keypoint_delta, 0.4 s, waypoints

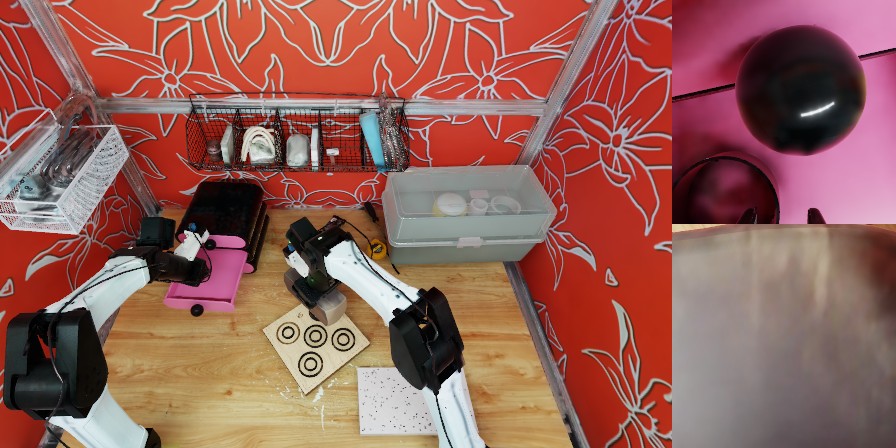R -51 763 438, -13 98 15, 72 -1 70, 65. L -353 765 506, 17 86 48, 95 -2 -30, 23. Camera 877, 0 75 66, 100 1 0

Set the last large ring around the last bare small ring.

R501493498528499532469499475 L496495501498493512506492510
